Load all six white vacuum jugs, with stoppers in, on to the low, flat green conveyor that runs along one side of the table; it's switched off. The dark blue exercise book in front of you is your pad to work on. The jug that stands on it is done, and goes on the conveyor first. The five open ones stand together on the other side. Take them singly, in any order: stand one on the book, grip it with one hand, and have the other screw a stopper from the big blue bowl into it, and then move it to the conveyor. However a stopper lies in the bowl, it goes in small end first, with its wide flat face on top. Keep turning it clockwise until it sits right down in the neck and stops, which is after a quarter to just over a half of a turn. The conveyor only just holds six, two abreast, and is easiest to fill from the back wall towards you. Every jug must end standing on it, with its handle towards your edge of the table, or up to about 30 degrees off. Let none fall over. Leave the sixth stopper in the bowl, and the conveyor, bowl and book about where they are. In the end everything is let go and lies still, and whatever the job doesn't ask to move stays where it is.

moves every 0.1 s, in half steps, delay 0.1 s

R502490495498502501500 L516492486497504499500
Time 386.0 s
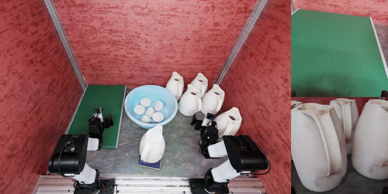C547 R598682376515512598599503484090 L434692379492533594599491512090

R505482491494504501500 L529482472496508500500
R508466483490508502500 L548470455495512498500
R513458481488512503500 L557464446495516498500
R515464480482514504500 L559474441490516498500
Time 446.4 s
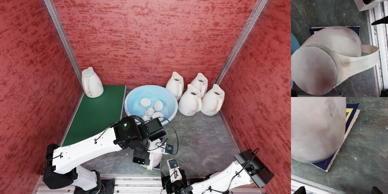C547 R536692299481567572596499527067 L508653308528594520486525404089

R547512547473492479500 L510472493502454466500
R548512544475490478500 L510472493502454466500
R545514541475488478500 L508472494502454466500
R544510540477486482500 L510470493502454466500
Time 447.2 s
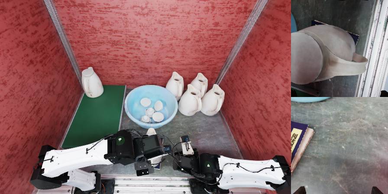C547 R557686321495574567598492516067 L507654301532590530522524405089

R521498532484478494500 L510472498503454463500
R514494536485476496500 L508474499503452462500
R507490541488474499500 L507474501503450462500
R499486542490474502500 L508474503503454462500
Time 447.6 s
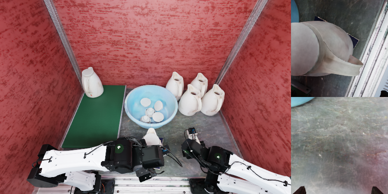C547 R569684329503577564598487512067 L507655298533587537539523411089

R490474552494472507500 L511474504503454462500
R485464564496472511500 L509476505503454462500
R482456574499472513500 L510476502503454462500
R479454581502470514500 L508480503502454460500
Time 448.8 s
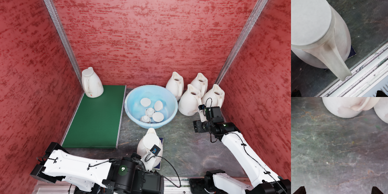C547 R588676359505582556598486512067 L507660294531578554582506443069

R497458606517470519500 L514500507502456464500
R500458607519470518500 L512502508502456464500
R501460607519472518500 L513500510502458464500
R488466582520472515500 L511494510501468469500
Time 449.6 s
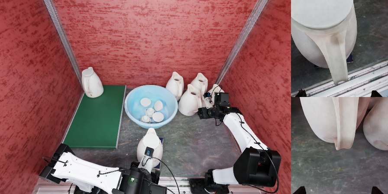C547 R598672378498582558598492516067 L508666293526575561595492469068

R482474563517476514500 L509490509505480476500
R481474556516476512500 L509488509505482478500
R480474553516478512500 L509488509504484481500
R479476551516478512500 L509488509505486482500
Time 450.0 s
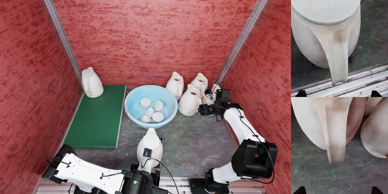C547 R600672383496581558598493517067 L508667293525574563596488475068

R478478549516478512500 L509488509505486482500
R480480548516480512500 L509488509505488482500
R480478548516480512500 L507488510505488482500
R478478545516480512500 L506486508504490485500
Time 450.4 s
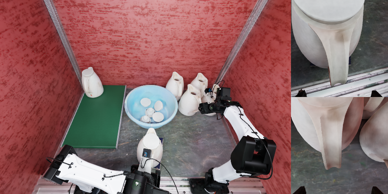C547 R600672385495581558598493518067 L508668293525573564597485479068

R477476541516480512500 L506484508505492487500
R474478536516480512500 L508482508505494487500
R473480534516480512500 L508482508506494489500
R475480533516480512500 L505484506504496489500
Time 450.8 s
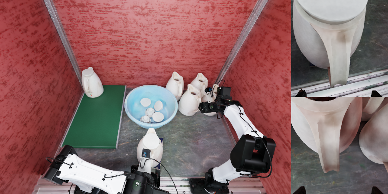C547 R601672386495581558598494518067 L509668293525572565597483481068

R475480533516480511500 L504486505503498492500
R476480530514482511500 L503490503502498495500
R477482523511486510500 L503492501
R480488513509488509500 L502492499
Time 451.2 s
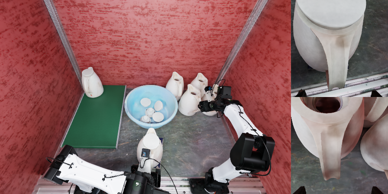C547 R600670389490578562597495523067 L509667294526570567597481482068

R485494505505492506500 L502494499
R489498500502496504500 L502494499
R494502496 L502496499
R498504496
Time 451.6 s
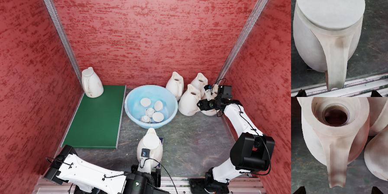C547 R598668390485576564596497526067 L509666294526570566596480482068

R500504496
R500504496
R500506496
R500506496
R500504496
R500504496
R500504496
R500504496
R498514501494500501500 L500508504500498504500
R499524507492500501500 L503518512501496508500
R497542519488500503500 L505534522503492516500
R495552528486498502500 L508548532504490524500
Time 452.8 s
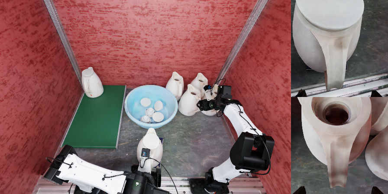C547 R598671391485577561596498526067 L509667295525570567597481484068

R496540530488500503500 L508546527504492524500
R494524531494498501500 L506540524503492521500
R495510528496498502500 L504532520503494516500
R494510527 L503530521503494516500
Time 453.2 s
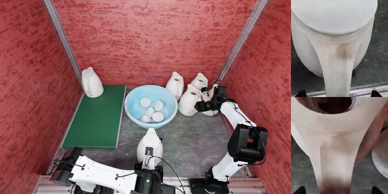C547 R597679394483581556596501527067 L511673299514570570599490489068

R495510522 L501528517502496514500
R493512518496498502500 L500524515501496513500
R494508520 L500522515501496513500
R495508522 L500524515501496513500
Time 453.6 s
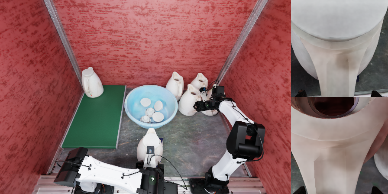C547 R597682396483583554596502527067 L511675302509570570600494492068

R496508519498500501500 L500524515501496513500
R494504520 L499522513501496513500
R496502521 L500520511500496511500
R497498519 L501516508500498509500
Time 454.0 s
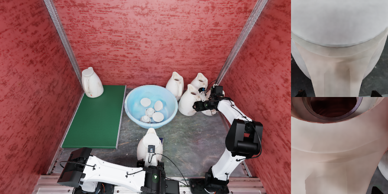C547 R596684397482583552596503528067 L511677303506570571600497495068

R498496516 L498514505500500509500
R500494515 L497512503501500508500
R500492515 L497512503501500508500
R500492515 L497512503501500508500
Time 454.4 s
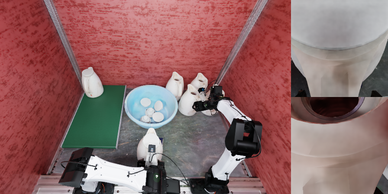C547 R596684397482584552596503528067 L511677304505570571600498495068

R500492515 L497510503501500506500
R499494513502500499460 L497506503500500504460
R500498509500498500460 L496504502499500503460
R500500504500498500460 L498504501499500503460
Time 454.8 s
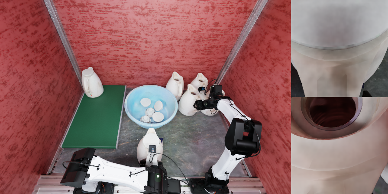C547 R596683399482583553596503528028 L511678304503570571600500495030

R500502500500500500472 L497504499499500503470
R501502497498500501476 L499502498501500502476
R499502498498500501476 L499502498501500502476
R501502497500500500476 L499502498501500502476
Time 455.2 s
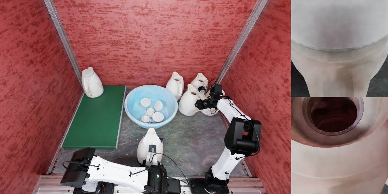C547 R596683399482583553596503528024 L511678304503570571600500496024

hold
hold
hold
hold
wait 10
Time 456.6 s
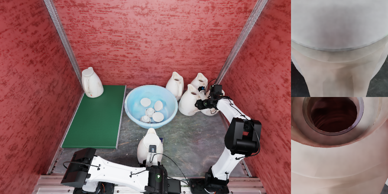C547 R596683399482583553596503528024 L511678304503570571600500496024

hold
R498484505503498501490 L501484506504500498490
R497468512509498500490 L500468511508502499490
R494426516515498500490 L502426510512502497490
R492386521524496500490 L501384508514502496490
R490354493524498500490 L492364508515502494490
R487328471528498499490 L479364512515500489490
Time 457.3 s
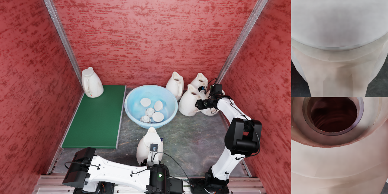C547 R596681398482584551596504528024 L512670304502570571600502495024

R488338477530498500490 L473402512515500494490
R494342472532502499490 L449414527516498493490
R502358471535508500490 L436414537518496487490
R508372459530512500490 L424408547519496483490
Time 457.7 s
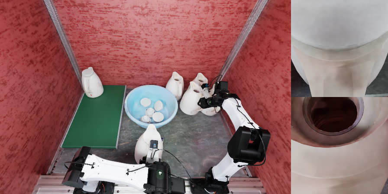C547 R595667390483582555596502527024 L508662304500570571600505495024

R511384447530518500490 L412418554519494485490
R514396439529522500490 L408430558521494488490
R518410437529524500490 L410440559523494492490
R512422433525526502490 L412446559523494492490
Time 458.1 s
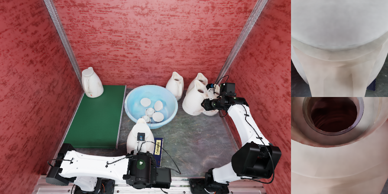C547 R595659378487579560598501519024 L494656309499570571600502499024

R504432435522528501490 L412452559522492490490
R497436434522528501490 L414456558522492490490
R485442437521526502490 L415458560520490491490
R471444439521524504490 L421460564520486491490
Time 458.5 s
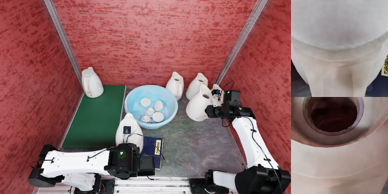C547 R595657364495579562600501507024 L480655315495570571600502506024

R466446443521522504490 L425462564520486491490
R464448444519522504490 L436462563522484490490
R463450446519522504490 L445458564522484490490
R466452449519522504490 L454456564521484488490
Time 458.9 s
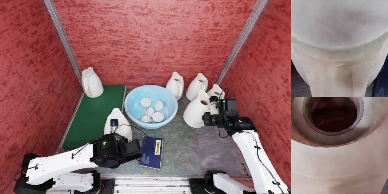C547 R585657352496579561600503503024 L467654323485569571598504517024

R466456449518520505490 L457452571521484488490
R470456448518522505490 L457446576521484488490
R481456462518522505490 L470446566523488488490
R488460468518522505490 L476440570525492487490
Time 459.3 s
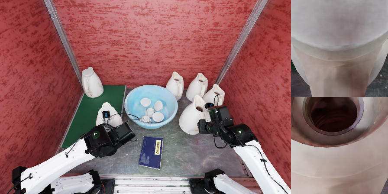C547 R576656341495580560600503503024 L457653332474569568595506530024

R489462470518520505490 L479430577527492486490
R493462475519520504490 L481426581529492483490
R489462474518518507490 L481416590532492484490
R490464478518520507490 L487410598537496484490
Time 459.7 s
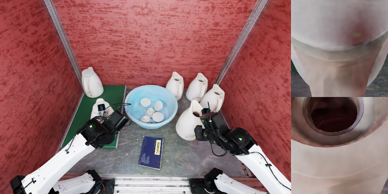C547 R571657333495581559600504502024 L451652340469570564593508536024

R491466480518518505490 L485404605537496486490
R487466482518518505490 L486402611540500487490
R486468484518518505490 L488400615542502486490
R485468487519518504490 L488398615544504485490
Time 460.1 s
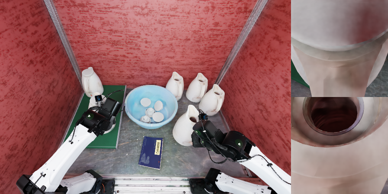C547 R565659326495582557600504504024 L445650351466571561591508540024

R480464489519518504490 L489396619544508487490
R477462488521518504490 L493392623547510488490
R488456503522518505490 L500394598548510490490
R489454505523518507490 L502390598550510489490
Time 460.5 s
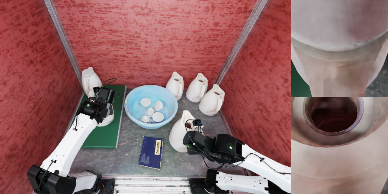C547 R558662319496584555600501506024 L442650364468573561592508539024

R478452501525516507490 L500386603551512491490
R483450505526512504490 L498384593551508491490
R465454500524510505490 L496384605551508491490
R464454498527510506490 L498382608551510492490
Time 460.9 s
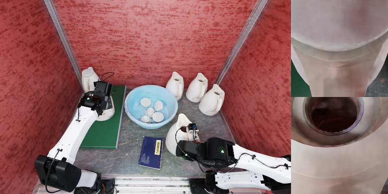C547 R553662315497584555600501504024 L440650372471573562593507535024

R475452507527510506490 L500380594553508492490
R462456504525508507490 L500380603553512492490
R456454504526510508490 L502376608553514492490
R465452509527508506490 L502374598553512492490
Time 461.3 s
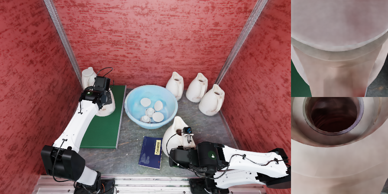C547 R546663311498583555600500504024 L439650382475574563595505532024

R479454516525506507490 L504376577554508494490
R479452516527506506490 L506376578552510494490
R485450520527506506490 L505374570552508494490
R461456511524502505490 L505376594550512495490
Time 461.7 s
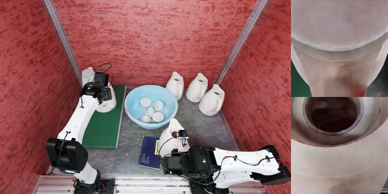C547 R540663308497583556600501504024 L439650389478573564596504528024

R444464503522502505490 L506384607549514496490
R456460509522502505490 L505382596549512496490
R450464505522502505490 L508384597549514496490
R445466505520502506490 L513394597544518496490
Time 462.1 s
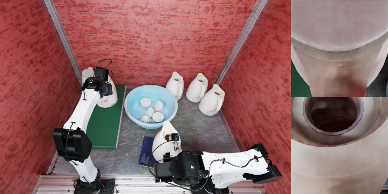C547 R532664304496583556600501505024 L439651398482574564597504523024

R429468499519500504490 L514400614541520495490
R423474495518498505490 L516414615537522495490
R425476494518498505490 L516428611533522496490
R427474493516500506490 L518434604532522494490
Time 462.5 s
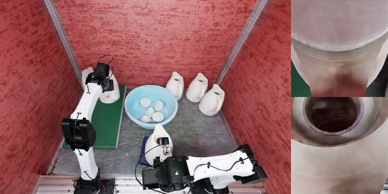C547 R520667300496583556600501506024 L441655411488576564599503515024

R432474495515500504490 L516430600532522494490
R456470504515500504490 L513414579537516495490
R478470510515500504490 L508408573540514496490
R490466513514500502490 L505404566540512497490
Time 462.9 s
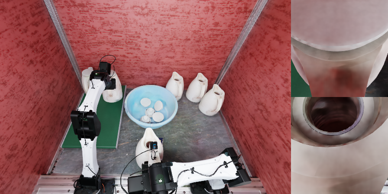C547 R511669297495583556600502507024 L442663420493580560600503508024

R488464512514500502490 L503402571542512497490
R487466510514500502490 L503406571542510497490
R492468512516500502490 L502406565541510495490
R495468513515500500490 L503402560541508495490
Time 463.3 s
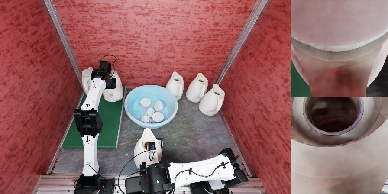C547 R508669296494583555600503507024 L442666424495581559600503504024

R498466516516500502490 L504394553541508495490
R498464516516500502490 L503392551544506496490
R501464517516500502490 L501392552544506496490
R501464517516500502490 L500396555544506496490
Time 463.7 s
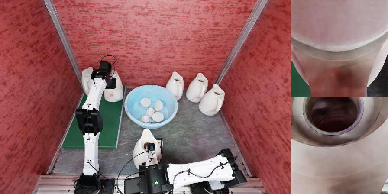C547 R508669296494583555600503507024 L442667426497581558600502503024

R502464519516500502490 L500400559544508496490
R502464519516500502490 L500398555544506496490
R502466519515500500490 L502394549544506496490
R504474518515500500490 L503394547542504497490
